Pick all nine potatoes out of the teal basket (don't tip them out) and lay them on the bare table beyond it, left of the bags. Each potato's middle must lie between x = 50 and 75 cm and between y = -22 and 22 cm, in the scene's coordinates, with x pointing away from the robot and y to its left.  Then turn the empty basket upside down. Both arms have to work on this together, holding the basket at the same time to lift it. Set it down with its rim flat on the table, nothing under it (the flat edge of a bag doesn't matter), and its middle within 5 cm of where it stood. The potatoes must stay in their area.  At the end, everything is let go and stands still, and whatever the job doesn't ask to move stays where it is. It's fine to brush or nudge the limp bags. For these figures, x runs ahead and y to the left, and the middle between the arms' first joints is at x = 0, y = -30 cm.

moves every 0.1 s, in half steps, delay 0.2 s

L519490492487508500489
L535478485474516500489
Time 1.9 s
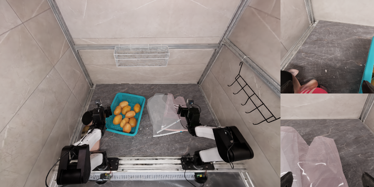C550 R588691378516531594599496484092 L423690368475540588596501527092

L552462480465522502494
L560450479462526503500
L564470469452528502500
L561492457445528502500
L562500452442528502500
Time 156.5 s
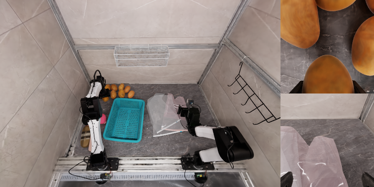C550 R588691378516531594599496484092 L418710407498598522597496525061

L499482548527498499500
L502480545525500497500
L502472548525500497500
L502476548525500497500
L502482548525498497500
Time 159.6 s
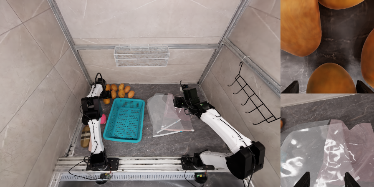C550 R561665371488570570598520497047 L417713409496597524597498525077

R420514469462492518500 L525342482505516478492
R420516469462492518500 L533372460497520475492
R419518470461492520500 L538422431484522472492
R419516470462492518500 L545456418474522471492
R417520472462492518500 L554464415477524471492
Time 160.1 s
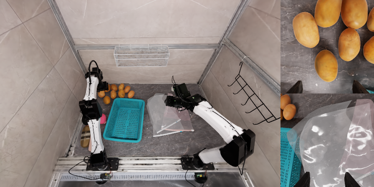C550 R544666368475581553595531498047 L419685407504596527598491517064

R417524472461490517500 L559462414483524471492
R419526473463490517500 L560458413485522470492
R420534474462490518500 L560436423497520472492
R425538475462490518500 L558422434509520473494
R430538479463490517500 L559426437510520475500
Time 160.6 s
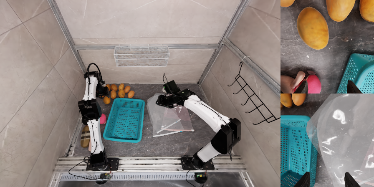C550 R528670367463586535591540496047 L426687390520598502598480509049

R445528482472492513500 L548434459513514477500
R455526482476492511500 L541452474514512480500
R463524483478494511500 L539466480511512480500
R466524488480494509500 L536472481511510480500
R468526489482494509500 L534466489514508483500
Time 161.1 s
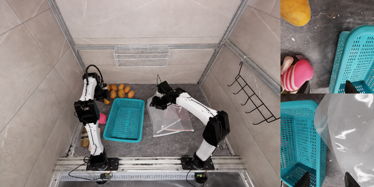C550 R519677366456587520588547492047 L431685378529596494596471503046

R471520492485494509500 L532458495518508484500
R472514493488494508500 L530452501521506486500
R474512494489494507500 L530454501520506488500
R475514496489494507500 L530456501518506487500
R475514496489494507500 L530458501517506485500
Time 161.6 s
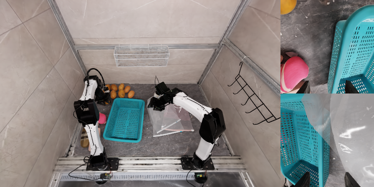C550 R516681366453587514587549490047 L433687374533594489594467500046

R478512495489496507500 L529458503518504487500
R482506493492496504500 L526454506519502489500
R487502494495496503500 L522450510520500491500
R488500496495498503500 L521448515520500491500
R489502494495498503500 L520448514520500491500
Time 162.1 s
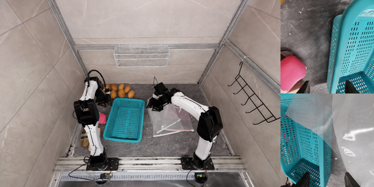C550 R514683366450586510586550490047 L434689372535593487594465498046

R489502494494498501500 L521448512520500491500
R492502494 L518454512518500491500
R495502493 L514466509512500494500
R499504489 L507486508505500497500
R502504491 L501500506
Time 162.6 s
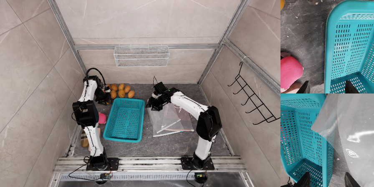C550 R513682366449586509585552490046 L436683373538592494592462495046

R501504496 L499502504
L497504503
L497506500
L498508499
L498508499
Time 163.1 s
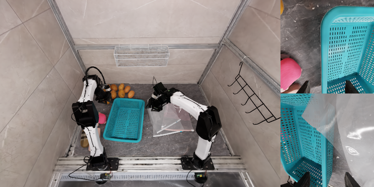C550 R513683365450586507585551489046 L437681374539592496592461495046

L498508499
L498508499
L498508499
L498508499
L498508499
L498506499
L498504499
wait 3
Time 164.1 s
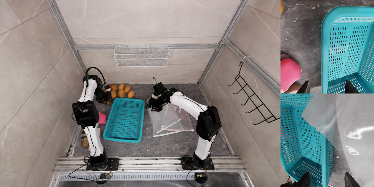C550 R513683365450586507585551489046 L437682374539592495592461495046

R481520505 L507524495
R464538507 L513542493
R454550509 L519554492
R466538511 L514530501506500502500
R476530514 L511514512513498503500
R482526516506504502500 L507506513514498501500
R484532513 L508506509512498502500
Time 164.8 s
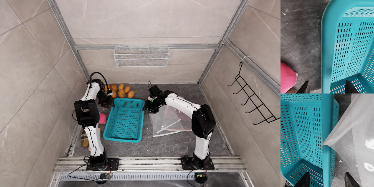C550 R506690364450586505586550490046 L439692371539591489592460496046

R485536509 L509502508512498502500
R489538504 L509498508512498502500
R493534502 L509496505512498502500
R495532503 L508492506512498502500
R496532502 L506490505512498502500
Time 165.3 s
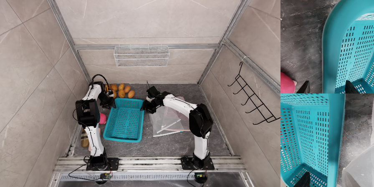C550 R502693366448585507585552490046 L441697372539592490592460496046

R496534502 L506490505512498502500
R500530500 L505486504510498500500
R503526500500502497460 L503482505510498500460
R506522499500502497460 L503478505510498500460
R506520499500502497473 L502478504510498500474
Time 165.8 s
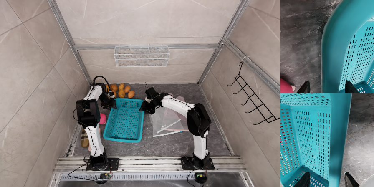C550 R500695367448585508585552490027 L441700372539592491592461495026

R501514498500500500487 L510476503508494496486
R501514498500500500487 L510476503507494498486
R503512500500500500486 L510476503508494496486
R503510500 L512478504507496495490
R504510498 L513482506505496494490
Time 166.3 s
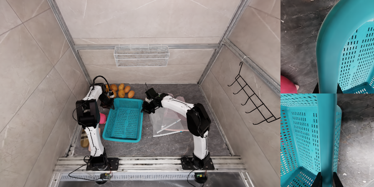C550 R501697367448585508585552491014 L440699372536593492593464494014

R504510498 L515484507506498492490
R505510497 L515484507506498492490
R505510497 L515484507505498494490
R505508497 L515486507503498493490
R505508497 L517488508505498491490
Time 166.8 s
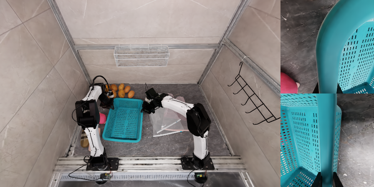C550 R500697367448585508584553492014 L440699371535594493593465495014

R505508497 L517486508505498491490
R506466512500502497490 L515444523508498491490
R505422529503502497490 L515400535509496492490
R505388535515500494490 L514364543523496490490
R508386525520502491490 L515362530527498489490
R510418503523502490490 L517396508528498487490
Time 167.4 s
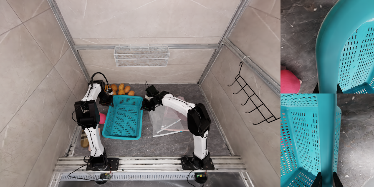C550 R500688372447584514584554496014 L439690376534594500594466493014

R508430496528504491490 L516408505534500486490
R507432501536504491490 L517408508544502484490
R505434509543504491490 L514410514551502485490
R504446514548504492490 L515418520554504484490
R505454519550506492490 L515426525557506484490
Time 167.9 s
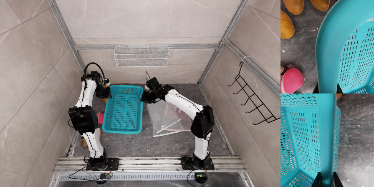C550 R500670377448579532585552510014 L439671379534591522594468488014

R505458522550506492490 L517430527558508485490
R505460525553506492490 L517430527561508485490
R505462525558506492490 L517430527563508486490
R507464526559506494490 L520430526567510487490
R507466526561506495490 L520432526568510488490
